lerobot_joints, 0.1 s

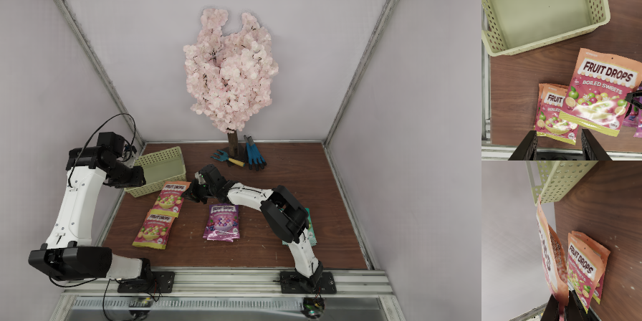R joints 50 118 83 3 -32 73, 296 186 145, 6 90 -44, -6 -44 -90, 7. L joints 5 81 97 -87 0 0, 280 329 267, 32 2 -95, 8 -100 0, 41. Camera -125 -71 871, 65 2 -76, 1 -100 -2
{"right_j1.pos": 50.1, "right_j2.pos": 117.6, "right_j3.pos": 83.2, "right_j4.pos": 3.2, "right_j5.pos": -32.2, "right_j6.pos": 73.2, "right_grip.pos": 8, "left_j1.pos": 4.7, "left_j2.pos": 81.5, "left_j3.pos": 96.9, "left_j4.pos": -86.6, "left_j5.pos": 0.5, "left_j6.pos": 0.3, "left_grip.pos": 45}

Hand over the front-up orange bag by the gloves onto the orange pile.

{"right_j1.pos": 57.0, "right_j2.pos": 122.1, "right_j3.pos": 86.8, "right_j4.pos": 3.6, "right_j5.pos": -30.7, "right_j6.pos": 76.1, "right_grip.pos": 0, "left_j1.pos": 4.7, "left_j2.pos": 81.5, "left_j3.pos": 96.9, "left_j4.pos": -86.6, "left_j5.pos": 0.5, "left_j6.pos": 0.3, "left_grip.pos": 45}
